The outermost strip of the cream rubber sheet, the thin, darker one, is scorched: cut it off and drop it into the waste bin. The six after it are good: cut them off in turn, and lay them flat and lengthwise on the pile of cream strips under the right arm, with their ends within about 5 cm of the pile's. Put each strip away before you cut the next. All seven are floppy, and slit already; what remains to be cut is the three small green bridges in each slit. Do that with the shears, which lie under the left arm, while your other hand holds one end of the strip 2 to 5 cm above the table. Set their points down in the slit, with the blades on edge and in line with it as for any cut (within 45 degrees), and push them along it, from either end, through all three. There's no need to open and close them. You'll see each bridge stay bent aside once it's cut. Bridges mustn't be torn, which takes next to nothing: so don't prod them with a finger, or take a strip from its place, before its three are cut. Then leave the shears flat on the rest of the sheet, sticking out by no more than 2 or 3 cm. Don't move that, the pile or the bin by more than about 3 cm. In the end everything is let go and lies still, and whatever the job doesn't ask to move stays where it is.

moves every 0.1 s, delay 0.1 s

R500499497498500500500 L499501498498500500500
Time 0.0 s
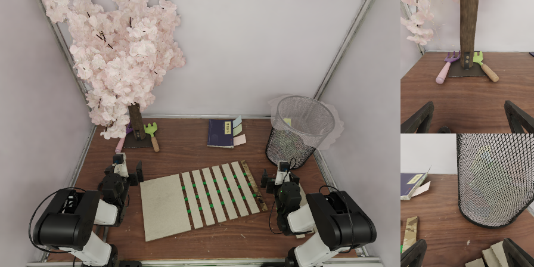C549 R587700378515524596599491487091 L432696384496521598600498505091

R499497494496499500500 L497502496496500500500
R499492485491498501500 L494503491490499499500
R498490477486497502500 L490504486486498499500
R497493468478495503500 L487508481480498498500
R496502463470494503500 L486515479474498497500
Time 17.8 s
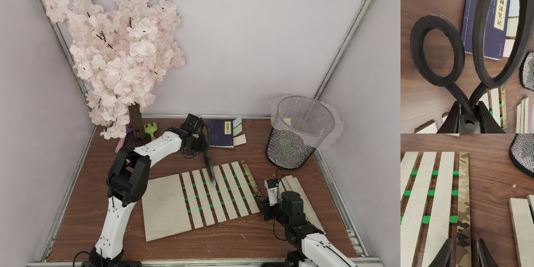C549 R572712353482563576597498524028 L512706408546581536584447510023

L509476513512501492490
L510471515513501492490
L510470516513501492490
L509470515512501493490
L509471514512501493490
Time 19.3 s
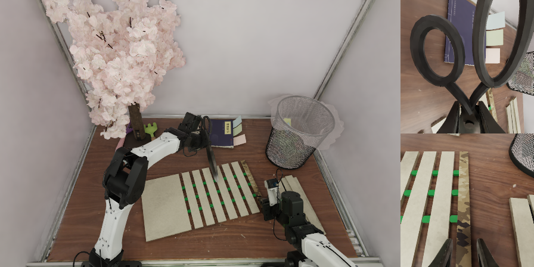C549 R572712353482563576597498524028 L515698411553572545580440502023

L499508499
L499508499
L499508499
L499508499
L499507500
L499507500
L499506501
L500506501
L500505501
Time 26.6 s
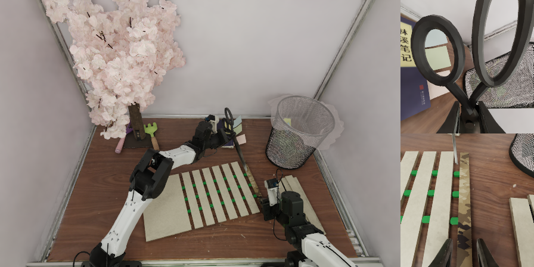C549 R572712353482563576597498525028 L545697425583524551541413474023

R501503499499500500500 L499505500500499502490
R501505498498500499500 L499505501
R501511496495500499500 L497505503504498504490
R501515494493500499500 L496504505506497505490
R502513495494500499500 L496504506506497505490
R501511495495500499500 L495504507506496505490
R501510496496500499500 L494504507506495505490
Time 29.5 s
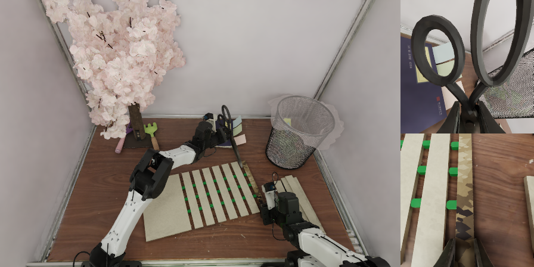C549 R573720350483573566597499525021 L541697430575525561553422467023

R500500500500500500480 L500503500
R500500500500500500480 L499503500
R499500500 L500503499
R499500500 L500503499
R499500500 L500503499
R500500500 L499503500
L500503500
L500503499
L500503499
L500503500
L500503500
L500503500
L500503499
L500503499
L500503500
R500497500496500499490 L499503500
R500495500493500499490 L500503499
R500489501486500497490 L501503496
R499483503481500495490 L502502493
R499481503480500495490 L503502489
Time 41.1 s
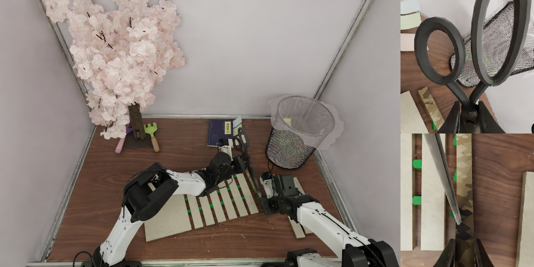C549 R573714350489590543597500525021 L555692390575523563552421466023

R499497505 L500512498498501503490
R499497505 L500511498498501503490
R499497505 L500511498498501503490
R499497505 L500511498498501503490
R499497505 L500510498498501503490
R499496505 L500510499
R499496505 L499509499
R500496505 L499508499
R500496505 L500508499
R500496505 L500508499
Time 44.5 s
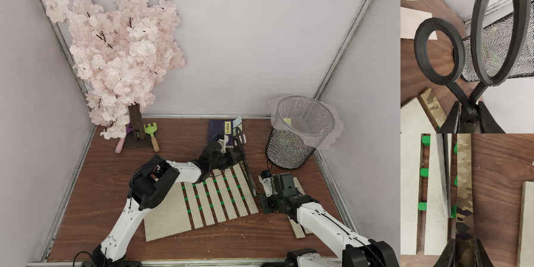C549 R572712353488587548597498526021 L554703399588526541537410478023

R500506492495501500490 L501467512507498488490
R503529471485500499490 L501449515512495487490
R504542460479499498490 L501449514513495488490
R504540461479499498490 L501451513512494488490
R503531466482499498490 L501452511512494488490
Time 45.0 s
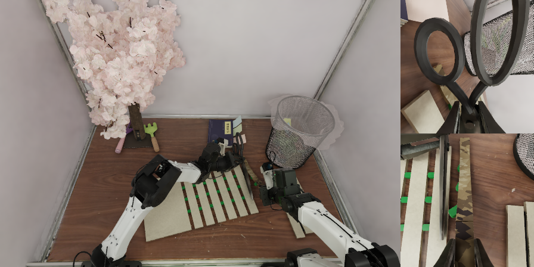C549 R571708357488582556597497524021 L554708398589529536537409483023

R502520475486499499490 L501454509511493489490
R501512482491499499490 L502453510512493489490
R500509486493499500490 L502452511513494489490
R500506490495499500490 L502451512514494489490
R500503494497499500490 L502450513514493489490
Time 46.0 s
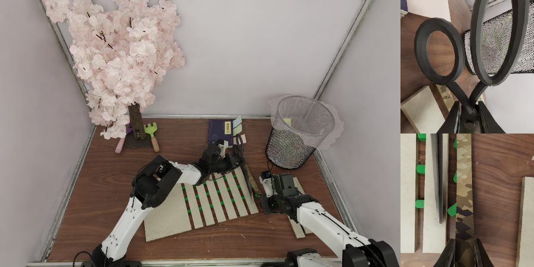C549 R572713351489589545597499525021 L555709396588529537537409484023

L500455515512495490490
L499457515510496490490
L498459515509496490490
L498461514508496490490
L499463511507498490490
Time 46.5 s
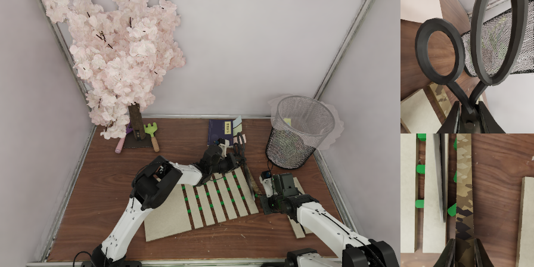C549 R572713351489589545597499525021 L555706397587527541538410479023

L501466507505500490490
L502469504503501490490
L502473503502502492490
L503477501501502493490
L504480499501502494490
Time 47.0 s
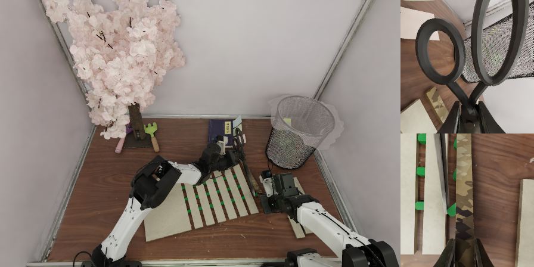C549 R572713352489588546597499525021 L554702400587522544535410476023

R500501498 L505483498500502494490
R500501498 L505486498500502495490
R499501498 L504488499500501496490
R499501498 L504490499
L502499500
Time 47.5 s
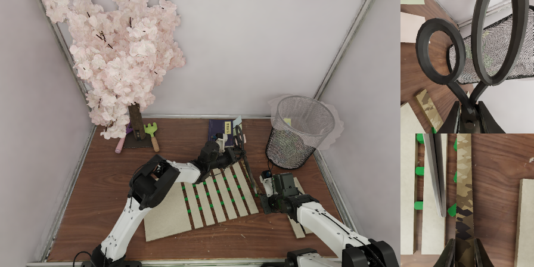C549 R572713351489588546597499525021 L554695400589515543528407476023

L501511500501500503490
L500520499499500505490
L500522499498500506490
L500500500500500500490
hold
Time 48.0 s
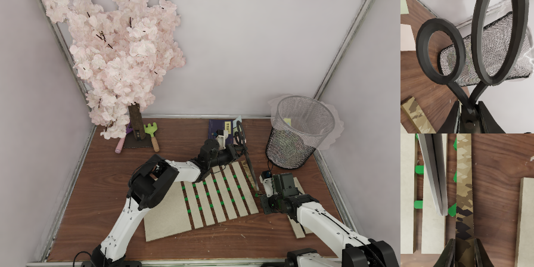C549 R572713351489588545597499525021 L555692400589513543526407473023

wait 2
L500505500500500501490
L501514500499500502490
L501519500499500503490
L501518500499500503490
L501518500499500503490
L501518500499500503490
L500518500499500503490
L500519501499499503490
L500518501499499503490
L500518501498499502490
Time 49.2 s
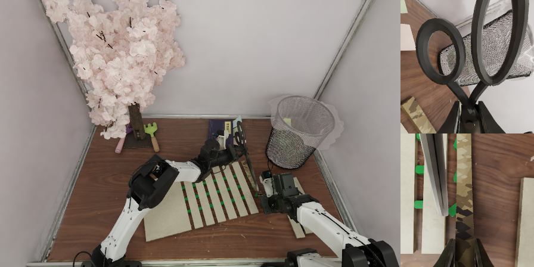C549 R572713351489588545597499525021 L555693400589513543527408472023

L500515501
L499509501
hold
L499496501
L500496500
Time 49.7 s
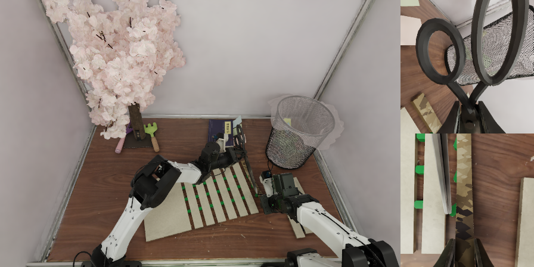C549 R572713351489588545597499525021 L555698400589516543529408474023

L500496500
L500496500
L500496500
L500496500
L500496500
L500496500
L500496500
L500496500501500500490
L500497500502500501490
L499497501504500502490
L498497502506499502490
L498497504508499504490
L497497505509498504490
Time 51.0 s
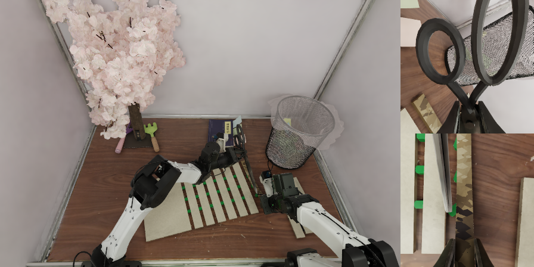C549 R572713351489588545597499525021 L555698400588516544530409472023

L497498505510498505490
L497497506510498505490
L496498506510498505490
L496498506510497505490
L496498506510497505490
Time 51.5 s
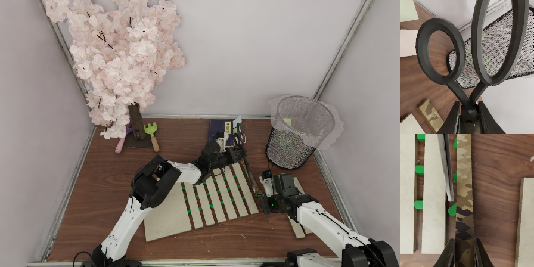C549 R572713351489588545597499525021 L554698401587516547535413465023

L496498507510497505490
L497498505507498504490
L498498503505499503490
L498498502503499502490
L498498502503499502490
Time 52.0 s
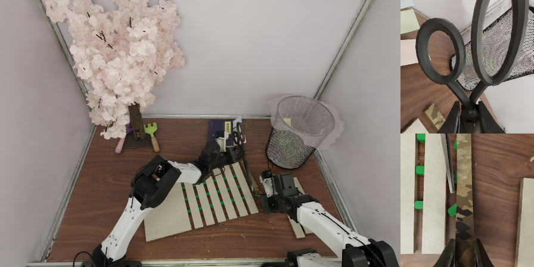C549 R572713351489588546597499525021 L554698403586516549539417459023

L498498502
L499498502
L499498502
L499498501
L499498501
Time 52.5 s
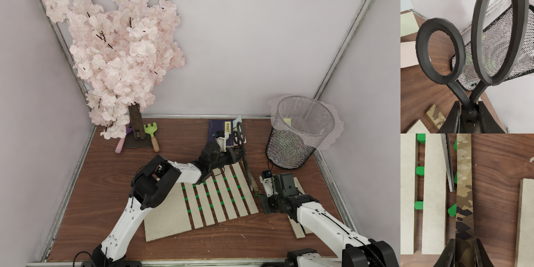C549 R572713351489588546597499525021 L554698403585516550540419457023

L499498501
L499498501
L499498501
L499498501
L499498501
hold
L501498499
L502498497500501500490
L506498493
L510498489501503500490
L513498485501504500490
L516498481500506500490
L519499477500507500490
L520499475499508500490
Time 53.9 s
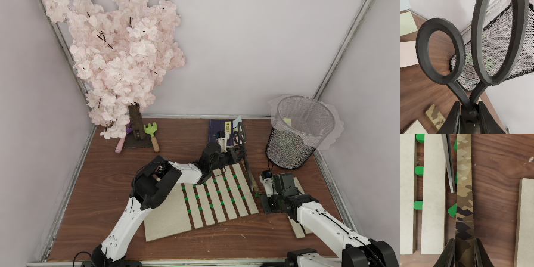C549 R572713351490588546597499525021 L555697402585516550540419457023

L520500475499508499490
L517500477499508499490
L514500480498508499490
L512500482498507499490
L513500480498508499490
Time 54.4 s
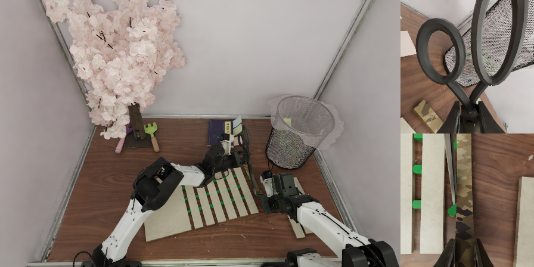C549 R573713351490589545597498524021 L558697398587516547539420455023

L515500478498509499490
L516500476498509499490
L517500475498510499490
L516499476498510499490
L516500476498509499490
L516500476498509499490
L516500476498510499490
L516500476498509499490
L516500476498509499490
L515500477498509499490
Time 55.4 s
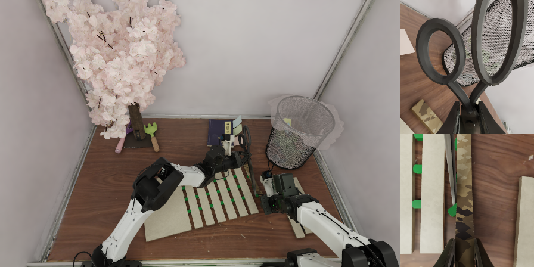C549 R573713351490589545597499524021 L559697397588516546538420454023

L513500479497509499490
L508500487498506499490
L498498502
L490497516500495499490
L488498520500493499490
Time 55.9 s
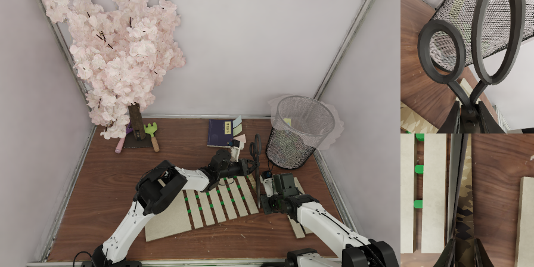C549 R572713351489588545597499525021 L566698385593517531531418452023

L489498519501493499490
L491498516502494499490
R502501498 L493498512502495500490
R503502497 L497497506502497500490
R503501497 L500497501
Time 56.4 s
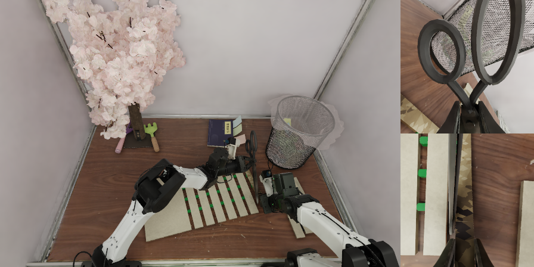C549 R572713352488588546597500525021 L563698391591517537534418455023

R503502497 L502497498
R502502497 L502497498
R502501497 L501497498501501499490
R502501498 L500497499500502499490
R502501498 L497498500497503498490
L495498500494505497490
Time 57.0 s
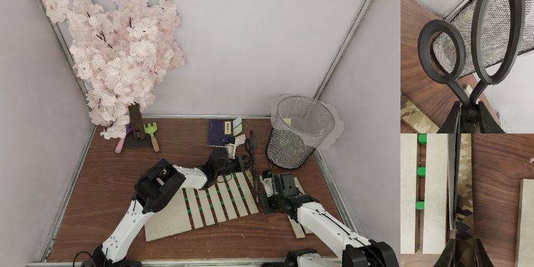C549 R572713351488588546597500525021 L563697391591516538534418454023

L491498503492505496490
L488499505491506496490
R502500502 L489500505492505497490
R501500502 L491501502492505497490
L493501500492505498490
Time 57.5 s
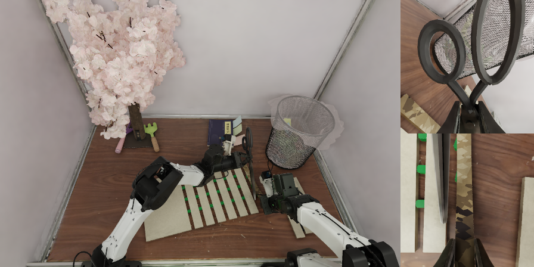C549 R572713351488589545597500525021 L559696394592514536530414458023

L494502498492506498490
L494502498492506498490
L493502499493505498490
L495502499494504499490
L497503498495504499490
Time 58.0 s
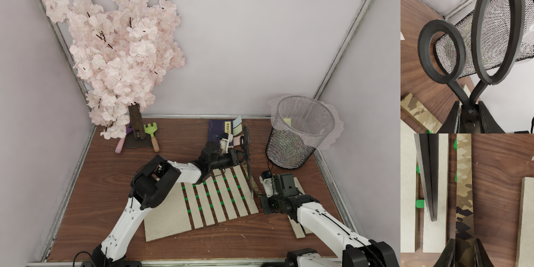C549 R572713351488589545597500525021 L557696395594513533526412461023

L499504496495504500490
L500504495496504500490
L500504495496503500490
L499504496496503500490
L499504497497502501490
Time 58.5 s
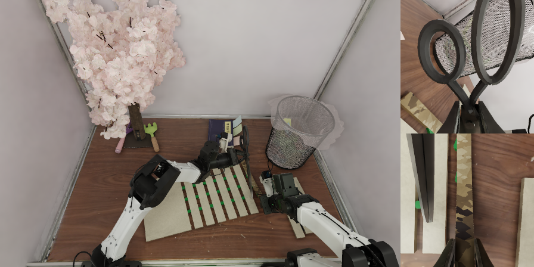C549 R572713351489588545597500525021 L557696395594513531525411462023

L499504498497502501490
L499504499
L499504500
L499504500
L500504500
